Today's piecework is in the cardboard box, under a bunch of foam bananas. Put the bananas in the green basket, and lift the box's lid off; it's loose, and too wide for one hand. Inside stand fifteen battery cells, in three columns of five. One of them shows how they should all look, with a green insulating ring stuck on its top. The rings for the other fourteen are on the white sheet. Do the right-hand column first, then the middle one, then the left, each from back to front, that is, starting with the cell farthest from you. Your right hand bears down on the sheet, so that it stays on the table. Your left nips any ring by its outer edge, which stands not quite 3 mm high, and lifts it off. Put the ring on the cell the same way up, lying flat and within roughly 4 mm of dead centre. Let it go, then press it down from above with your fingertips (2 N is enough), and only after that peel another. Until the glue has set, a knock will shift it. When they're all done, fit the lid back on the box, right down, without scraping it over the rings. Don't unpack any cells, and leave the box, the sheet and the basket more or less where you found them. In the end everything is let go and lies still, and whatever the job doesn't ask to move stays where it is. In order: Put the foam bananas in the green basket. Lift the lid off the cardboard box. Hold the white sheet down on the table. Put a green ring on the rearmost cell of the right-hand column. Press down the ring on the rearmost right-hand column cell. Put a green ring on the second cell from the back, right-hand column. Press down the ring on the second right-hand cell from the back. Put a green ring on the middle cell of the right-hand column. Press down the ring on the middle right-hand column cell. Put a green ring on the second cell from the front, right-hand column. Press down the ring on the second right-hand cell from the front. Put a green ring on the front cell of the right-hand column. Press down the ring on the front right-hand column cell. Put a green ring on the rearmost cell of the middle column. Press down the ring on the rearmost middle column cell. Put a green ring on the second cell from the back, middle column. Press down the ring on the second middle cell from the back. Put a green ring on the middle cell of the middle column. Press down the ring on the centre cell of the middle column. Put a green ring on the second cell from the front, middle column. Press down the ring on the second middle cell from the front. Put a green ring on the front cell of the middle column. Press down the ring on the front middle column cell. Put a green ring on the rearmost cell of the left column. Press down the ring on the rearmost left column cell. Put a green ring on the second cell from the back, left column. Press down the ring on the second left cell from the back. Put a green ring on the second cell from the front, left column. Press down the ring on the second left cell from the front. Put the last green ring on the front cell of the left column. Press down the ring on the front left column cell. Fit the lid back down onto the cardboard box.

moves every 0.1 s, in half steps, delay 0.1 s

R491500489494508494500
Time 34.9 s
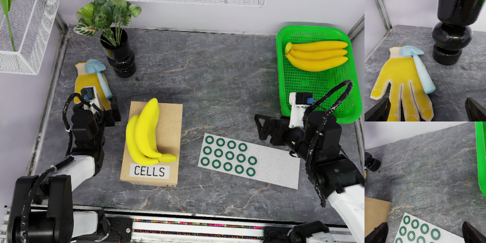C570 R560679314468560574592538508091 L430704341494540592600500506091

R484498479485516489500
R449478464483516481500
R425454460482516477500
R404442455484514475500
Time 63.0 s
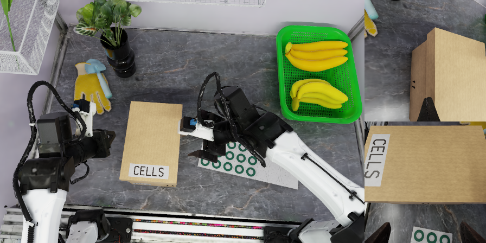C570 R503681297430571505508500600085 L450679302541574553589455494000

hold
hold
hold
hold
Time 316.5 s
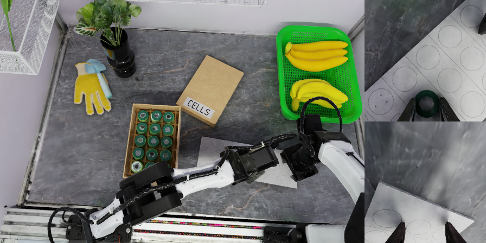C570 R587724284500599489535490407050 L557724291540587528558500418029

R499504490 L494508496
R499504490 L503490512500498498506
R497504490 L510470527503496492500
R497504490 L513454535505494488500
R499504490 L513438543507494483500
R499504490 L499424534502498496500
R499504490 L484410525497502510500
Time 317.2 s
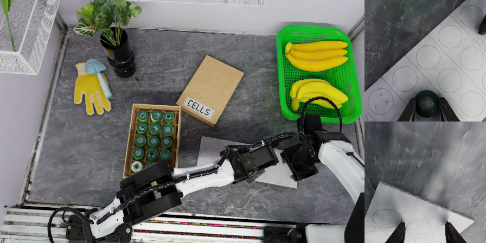C570 R587724285500599489535490407050 L556724292540588527558499419029

R499504488 L455376515501502508500
R499504488 L428362498502502504500
R499504490 L384360479506502502500
R499504488 L366344476510500493500
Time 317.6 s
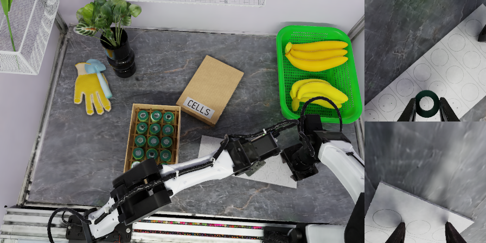C570 R587724285500599489535490407050 L549710294535590527560501420029

R499504488 L354344477511498491500
R499504490 L352354477513498491500
R499504488 L350372477512498493500
R499504488 L344386474512498495500
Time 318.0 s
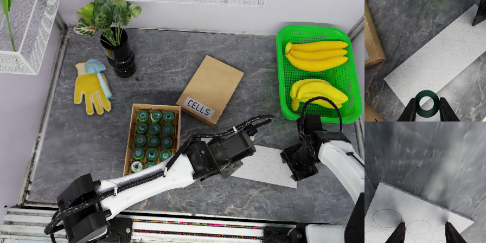C570 R587724285500599489535490407050 L530691291538587531562501422029

R499504488 L337406470512500495500
R499504490 L333422467512500493500
R499504488 L329450461512502493500
R499504490 L332470459510504493500
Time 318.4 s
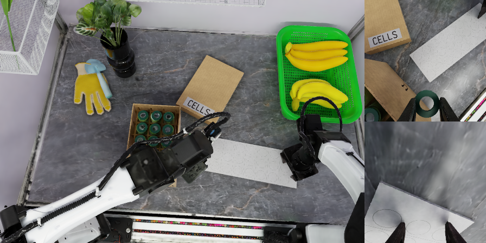C570 R587724285500599489535490407050 L505678288540584537565502424029

R499504488 L346488456508508495500
R499504488 L364494454508510495500
R499504488 L387500459508510493500
R499504488 L401502463506510494500
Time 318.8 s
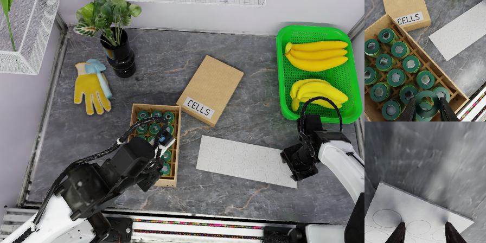C570 R587724285500599489535490407050 L477676283540581542569503428029

R499504490 L428514473502508498500
R499504488 L452524480498508500500
R499504488 L481530481494510502500
R499504488 L493530485494510502500
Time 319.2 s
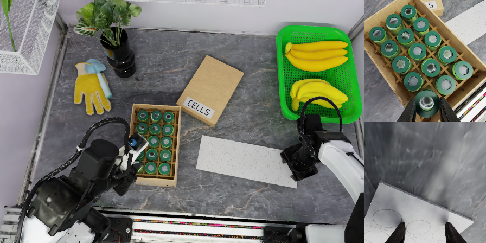C570 R587724285500599489535490407050 L466680282538582542572502430029

R499504488 L501512488500508500500
R499504488 L503502492502506498500
R499504490 L503492492506506496500
R499504488 L502490494506506496500
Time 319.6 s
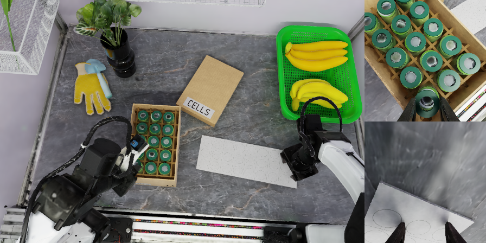C570 R587724285500599489535490407050 L466683282537584539571502430029

R499504488 L502490494506506494500
R499504488 L501490492506506494500
R499504488 L502492494506506496500
R499504488 L502494496504504496500
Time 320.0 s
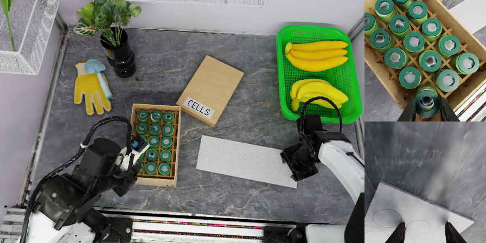C570 R587724285500599489535490407050 L466682281538584539570501429029

R497504488 L502496498
R497504488
R499504488
R499504488
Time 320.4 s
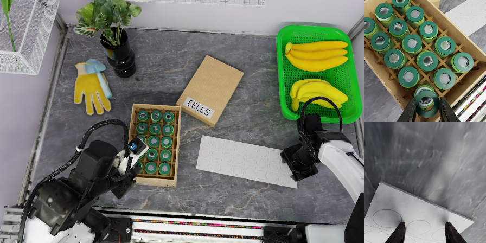C570 R587724285500599489535490407050 L466681280540582540569501428029

R499504490
R499504488 L500510502496498504500
R499504488 L498520504492498507500
R497504488 L498520504492498507500
R499504490 L498520504492498507500
R499504488 L498516504494498504500
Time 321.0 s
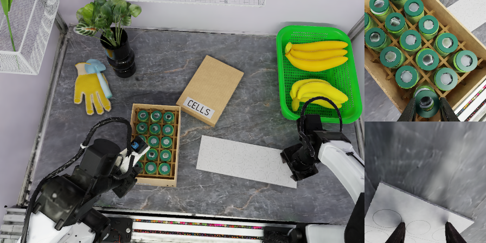C570 R587724285500599489535490407050 L466684281539585537569500428029

R499504488 L496518504494498504500
R497504490 L496516504494498504500
R499504488 L498510504496498504500
R499504488 L502506504
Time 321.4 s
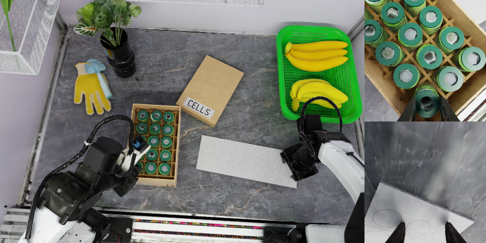C570 R587724285500599489535490407050 L466687281536587534570499428029

R499504488 L500508502498498502500
R497504488 L500510502496498504500
R497504488 L500508502
R499504488 L500504502
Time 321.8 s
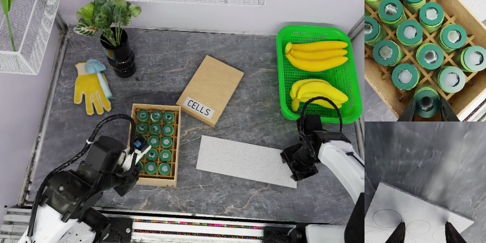C570 R587724285500599489535490407050 L466687281536587533570499428029

R499504488 L498506500
R499504488 L498506500
R499504488 L498506500
R499504488 L498504500
R497504488 L498504500
R497504488 L498504500
R499504488 L500498498498500500500
R499504488 L500490498500500498500
R497504488 L500492498500500498514
R497504488 L500492498500500498507
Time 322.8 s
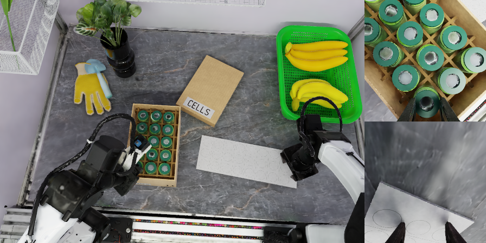C570 R587724285500599489535490407050 L466687281536587533570499428034

R499504488 L502492496
R499504488 L502490496
R497504488 L502490498
R497504488 L500490498
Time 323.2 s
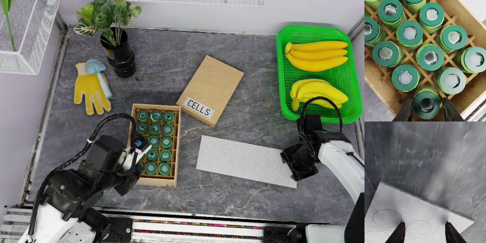C570 R587724285500599489535490407050 L466688281535588533570499428037

R499504488 L502490498
R499504488 L502458500515500491500
R499504488 L502428502527500484500
R497504488 L502434504525500484500
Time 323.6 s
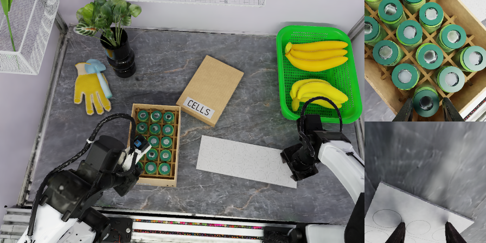C570 R587724285500599489535490407050 L466686281536587534570499428037

R497504488 L500456504517500491500
R499504488 L502486502506500498480
R499504488 L502502502500500500480
R499504488 L500500502500500500489
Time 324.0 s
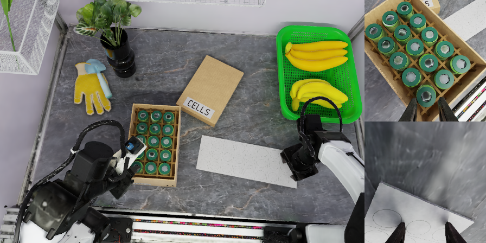C570 R587724285500599489535490407050 L466678281542580543570502428022

R497504488
R497504488
R497504488
R499504488 L502516502496500504500
R499504488 L500532504490500507500
R497504488 L498544504487498509500
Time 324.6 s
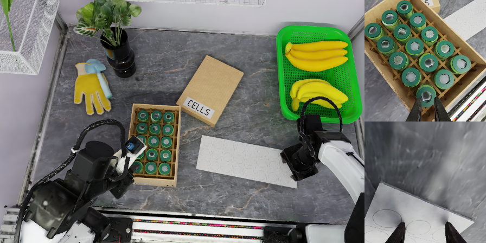C570 R587724285500599489535490407050 L466679281541581541569502428017

R497504488 L498552502485498511500
R497504488 L498544500487498509500
R499504488 L496532502490498507500
R499504488 L498522502494498504500
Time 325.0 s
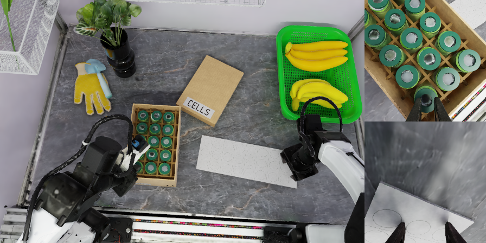C570 R587724285500599489535490407050 L466684281537586535569499428017

R497504488 L498520502
R497504488 L496522500496498504500
R497504488 L496524498496498504500
R499504488 L496520500
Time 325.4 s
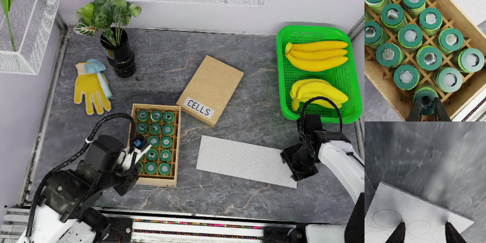C570 R587724285500599489535490407050 L466686281536587533569499428017

R499504488 L496516500
R497504488 L496514502
R497504488 L496514502
R497504488 L496514502
R497504488494500500500 L496512500
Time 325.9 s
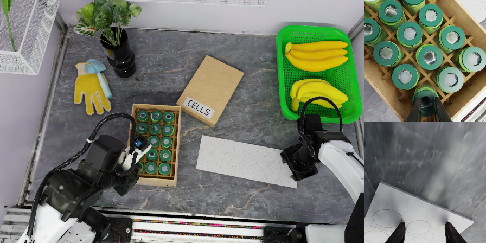C570 R587724285500599489535490407050 L466687281536587533569499428017

R499504488 L496512498
R499504488 L494512496
R497504488 L494512496
R497504488 L496512496
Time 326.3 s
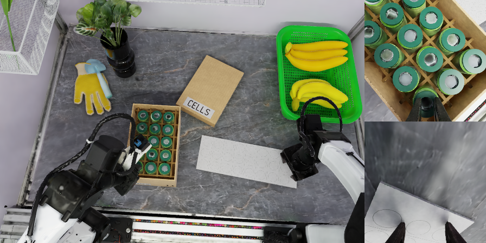C570 R587724285500599489535490407050 L466687281536587534569499428017

R497504488 L496512496496498504500
R498476474488500501500 L496492498502498500500
R497450458480498502500 L498474502510498495500
R492406479488486501538 L498454500517500491500
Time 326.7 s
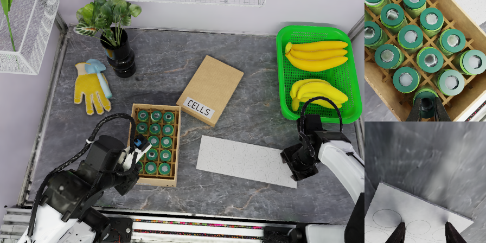C570 R587724284500599488535488407050 L466687282536587534570499428017

R487366509504474502538 L498436500525500486500
R474378556530450504522 L504416504521500484500
R460412577542430503500 L511406507515502487500
R447456572540416503500 L535414560509498481483
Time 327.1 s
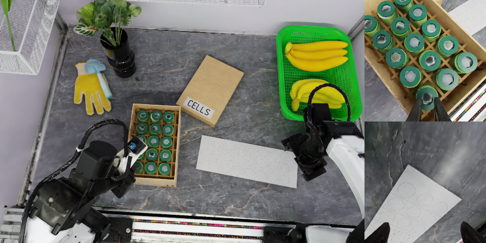C570 R585708290502600496550496413088 L466678282541580543570503429017

R444476580542414503500 L556438606502496478483
R443476589546412502500 L569468641494490476495
R439476593548412504500 L578472660494490474500
R437476591549410506500 L581464662498488470500
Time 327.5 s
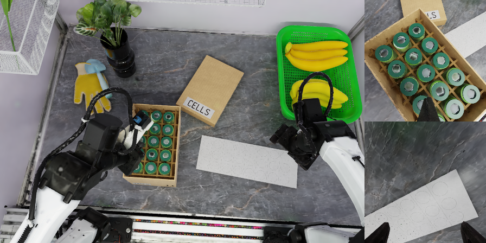C570 R579707298501599511577506436088 L472677296541583539573495432000

R432478587549410506500 L579456664500486468500
R428480586549408506500 L577456663500486468500
R424482584549406506500 L576464661496486470500
R422482584549406508500 L574470657494486472500
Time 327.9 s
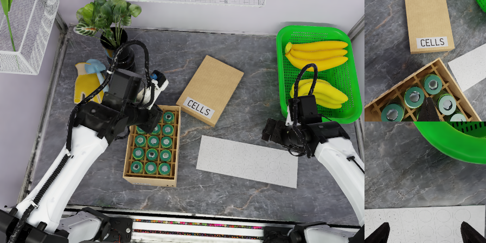C570 R571707310492595530596515478088 L485678325546581535578482440000

R422478584549406508500 L574474655490486473500
R420476582549404508500 L572480657492486473500
R420472582551404508500 L568490659492486475500
R420466582553404510500 L559524644494490478500
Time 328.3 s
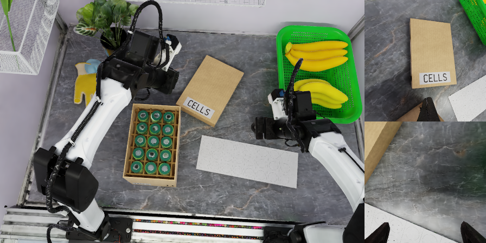C570 R565709318479591537597516516088 L495678348551578536580472446000

R420458588555406512500 L550554631495492482500
R420452588557406514500 L531584592495496488500
R424454586555406514500 L519594569499498492500
R428460586553412514500 L507586544502500494500
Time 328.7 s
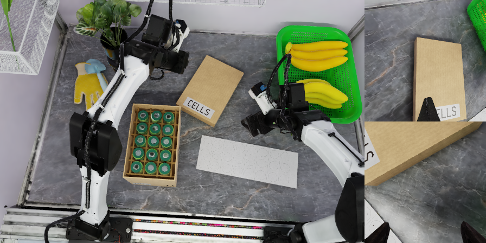C570 R555711329459583538579511561088 L502694367553578533581466452000

R430464588551416514500 L505580536504500494500
R442482575541438515500 L504572528504502494500
R451494564531460514500 L504570522502502494500
R463498539521476512500 L503556512
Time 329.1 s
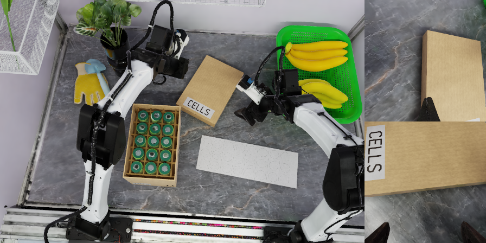C570 R549715340447577536557502582088 L502707369552579533581465453000

R468496529513486511500 L503542508500502496500
R472478524513488513500 L503522508
R476468522513490513500 L503506512502502494500
R475462520513490513500 L503502512502502494500
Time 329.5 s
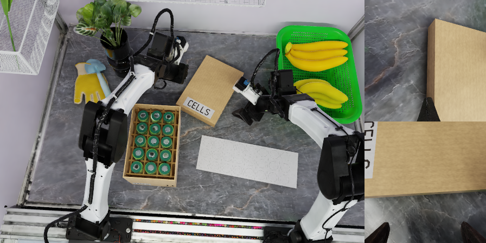C570 R549719342446577535556502583088 L502712369552579532581465454000

R475460518513490513500 L503502510
R475460518513490513500 L501504508
R477462516513490513500 L501504508
R479466514511492511500 L501504508
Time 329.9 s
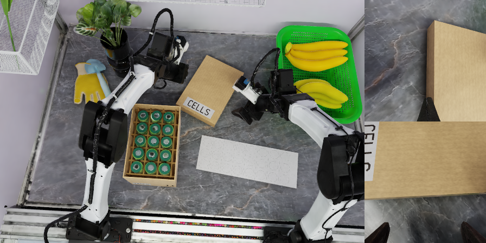C570 R548718343445575536555501583088 L502712369553578532581464453000

R485476507507494508500 L502500506
R490484503502496504500 L504494506
R496490500 L504490504
R498496498 L504488504
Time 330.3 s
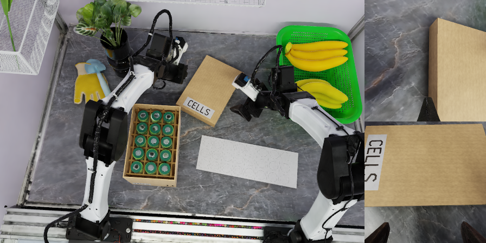C570 R546714345441571537552499585088 L502714369554578531580463453000

R500502494 L502490504
R500502494 L502492504
R500502496 L502494502
R500502496
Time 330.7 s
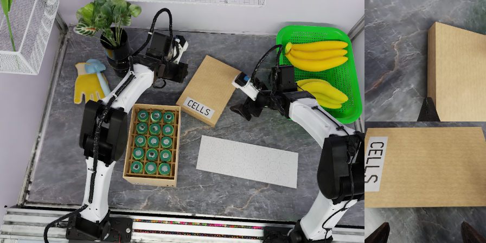C570 R546714344440571537552500585088 L502713370555578532580463453000

hold
hold
hold
hold
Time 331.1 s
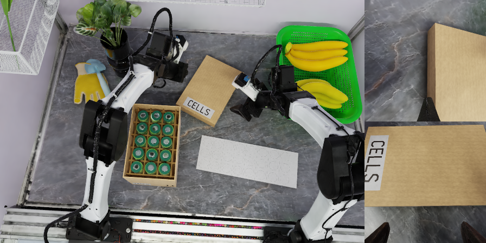C570 R546714344441572536552500585088 L502713370555577532580463453000

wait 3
R500498504506502500500 L502504500502500498500
R500498506508502499500 L504508502502500496500
R499512508508502499500 L506520500499500492500
R496526506506502500500 L508534495495500490500
R496536506 L505548490491500489500
R496550504 L503554488489498489500
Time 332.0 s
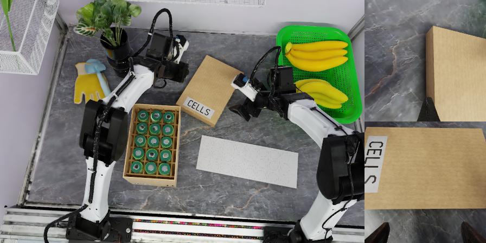C570 R545715345441570539552496586088 L504714371558575533578461452000

R498554500496502500500 L499554488489496491500
R500560496492502501500 L495548490489496493500
R494548496492502501500 L499534490492496497500
R488536499494502500500 L503524488494498498500
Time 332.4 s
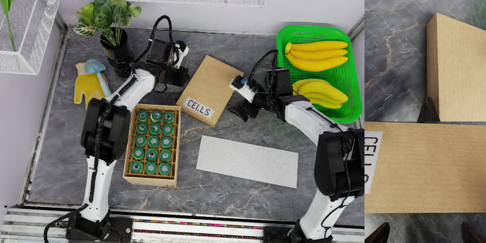C570 R544719346440570539552496586088 L504719369559574530577457453000

R490528499494502500500 L503520488494498498500
R496526498494502498500 L501520488494498498500
R502526500494502498500 L499518492494498498500
R504524502 L499516492
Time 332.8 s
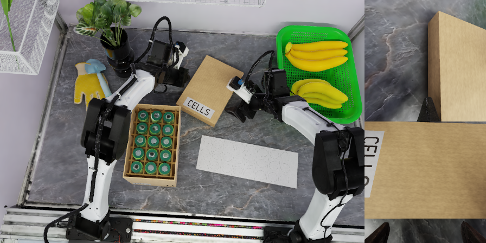C570 R542720346440570538551497586088 L504720369560574530577457454000

R504524502 L499516492
R502522502 L499516492
R502518500 L499516492
R502510500 L499514492
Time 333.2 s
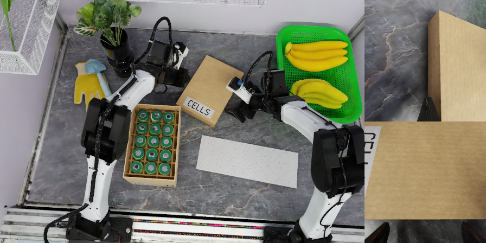C570 R543722345441571537552498586088 L504720369560574530577456455000

L500510494
L500506498
hold
hold
